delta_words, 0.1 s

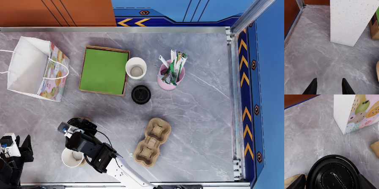R -273 1014 -5, -63 66 40, 54 1 84, 79. L -472 1000 -42, -6 58 81, 100 0 7, 38. Camera 1152, 0 99 14, 100 0 0

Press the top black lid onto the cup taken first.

R right 2 up 42 away 4 tipaway 1 cw 1 open 1 L right 0 tipaway 0 open 1
